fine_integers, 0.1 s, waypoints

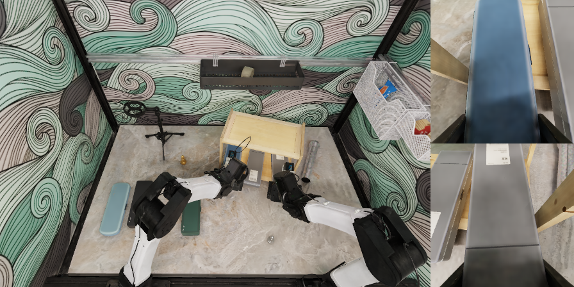R 352 -202 70, 71 -9 -70, -14 -99 -1, 70. L 413 1 50, 66 -14 -74, -22 -98 -1, 75. Camera -121 67 899, 64 -1 -76, 0 -100 1
35155,-20217,6999,28529,-2048,11969,6956,41316,95,5008,28441,-3179,11115,7492

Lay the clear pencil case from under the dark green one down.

32651,-20058,7729,28773,-1365,11572,2849,38908,546,7763,28103,-3445,11267,3376
